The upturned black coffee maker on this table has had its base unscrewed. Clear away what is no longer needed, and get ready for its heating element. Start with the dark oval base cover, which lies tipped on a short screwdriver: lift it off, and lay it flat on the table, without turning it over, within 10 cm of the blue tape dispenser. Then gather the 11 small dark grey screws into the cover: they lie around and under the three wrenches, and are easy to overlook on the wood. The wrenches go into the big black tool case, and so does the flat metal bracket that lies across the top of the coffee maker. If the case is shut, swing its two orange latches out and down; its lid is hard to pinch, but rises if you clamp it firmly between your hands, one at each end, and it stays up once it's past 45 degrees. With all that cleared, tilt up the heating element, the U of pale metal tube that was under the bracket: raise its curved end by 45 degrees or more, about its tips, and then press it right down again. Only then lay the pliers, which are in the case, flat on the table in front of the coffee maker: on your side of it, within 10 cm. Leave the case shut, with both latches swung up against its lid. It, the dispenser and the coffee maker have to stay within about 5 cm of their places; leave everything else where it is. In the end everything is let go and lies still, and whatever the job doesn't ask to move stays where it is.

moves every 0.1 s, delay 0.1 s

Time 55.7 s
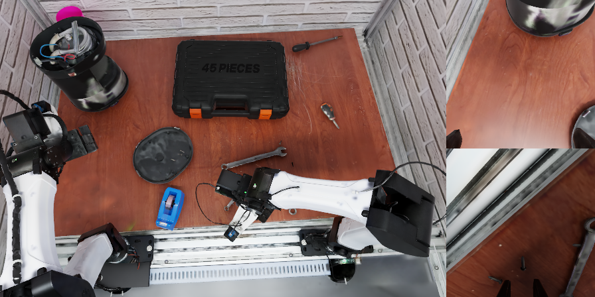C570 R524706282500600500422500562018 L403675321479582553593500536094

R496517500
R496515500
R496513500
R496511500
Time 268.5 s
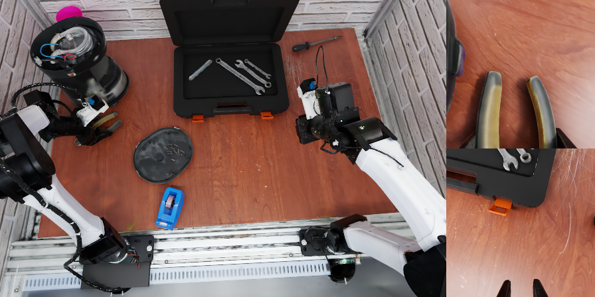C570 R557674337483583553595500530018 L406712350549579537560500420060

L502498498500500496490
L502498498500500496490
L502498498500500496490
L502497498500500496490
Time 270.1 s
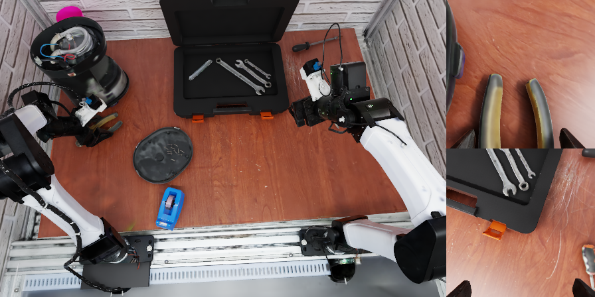C570 R559666351475578558590498543087 L407709350553576538561497421071

R494445577538457491500 L544451500512478510500
R494444577540457488500 L560471502514468509500
R496444577541461487500 L566494498513457503500
R497445577541465486500 L561499502516448499500
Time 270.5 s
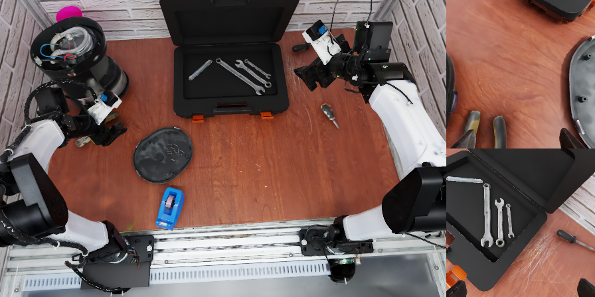C570 R560652376457559568569473567091 L427696345542575551569509428071

R493455575536472487500 L554492508522442495500
R489464574530478488500 L552484511528439491500
R482483557520485492500 L553481510531441486500
R479498541511491496500 L553481507532444482500
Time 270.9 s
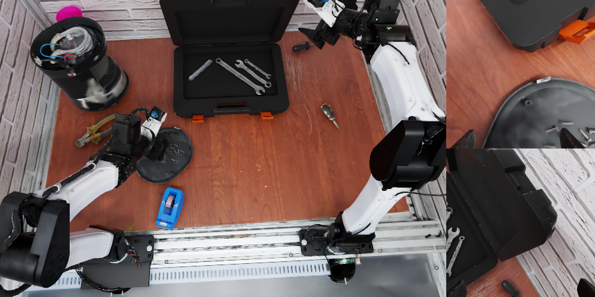C570 R561639402446540574548443566091 L457701338522571567588515455071

R481505519504494499500 L552487507529451480500
R483503509502495500500 L553490508527458480500
R490499504502496500500 L534488523523467482500
R494498503502497500500 L516488532518476485500
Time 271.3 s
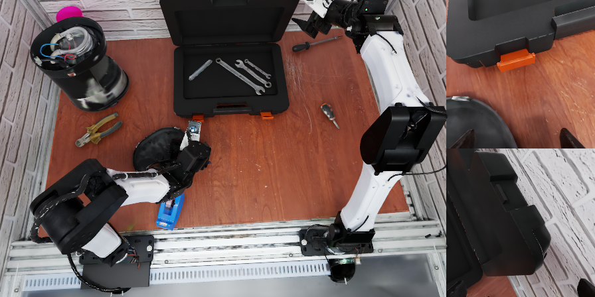C570 R557640409444538573544438565091 L483707335507558581598512483071

R494499503502497500500 L493487527513481490500
R494501503 L488488518510486494500
R495501502 L489487510509489496500
R495502502 L490488508508491497500
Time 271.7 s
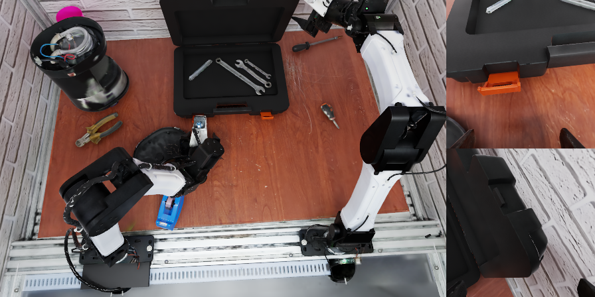C570 R557640409443537573543437565091 L486707341502552585600505495071

R496501500 L490489508508491498500
R497499500 L490490507508491498500
L490491506507492499500
L491494504505494500500
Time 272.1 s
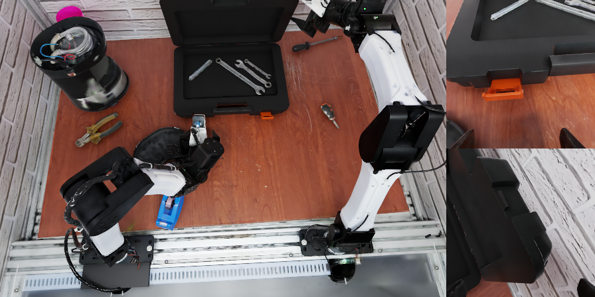C570 R555640409442537572542437566091 L486705342500549587600502498071

L492496502503496501500
L494499500
L496502499
L497503498
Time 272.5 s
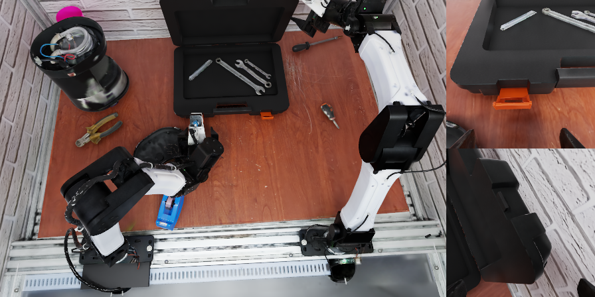C570 R555640409442537572542437566091 L484703344497545589600502503071

L498504498
L499503498
L500503498
L500502499
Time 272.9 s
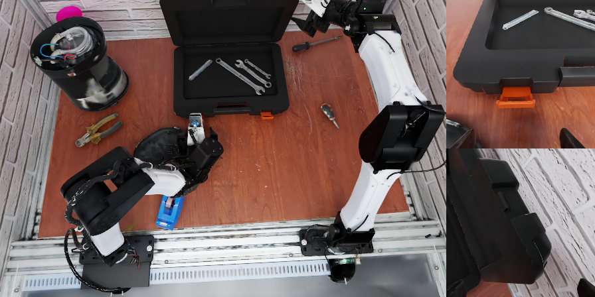C570 R555640409442537572542437566091 L484703343496545589600503503071

L500502499
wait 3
R497501506500500503500
R493502511501499505500
R487508520500499507500
R483514524499499509500
R476520522498499508500
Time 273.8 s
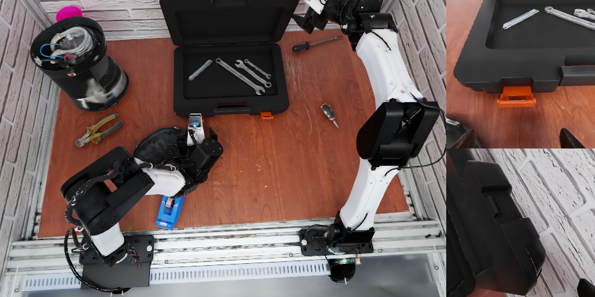C570 R554640413440534573543437564091 L484704343496545589600503503071

R472524518497500506500
R481521497499499495500
R492517479502499485500
R505516465505500477500
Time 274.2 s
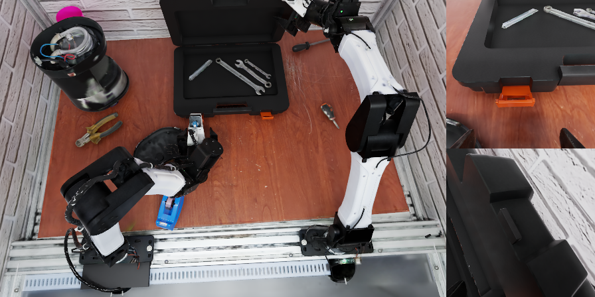C570 R546648417438534571543439566091 L484704343496546589600502503071

R508517454504500472500
R507517453504502469500
R506519455505503468500
R504519456505504469500
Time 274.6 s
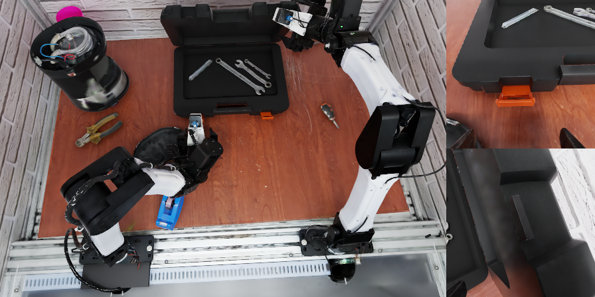C570 R548654405448544573526427563091 L484704343496546589600503503071

R506519457505506471500
R510507460510505475500
R514494462515503480500
R515496468518505484500
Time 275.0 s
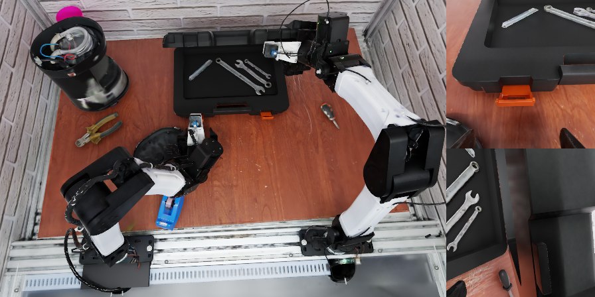C570 R548662390461554575506421560091 L484704343496546589600503503071

R511502474520507488500
R506515478519508490500
R504522481517509492500
R505521484518509494500
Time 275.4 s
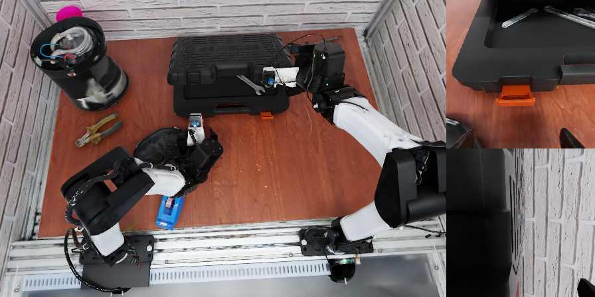C570 R549669379470549582498414550091 L484704343496546589600503503071

R505513487520509496500
R505510490520507498500
R504513492519505499500
R504516495515504499500
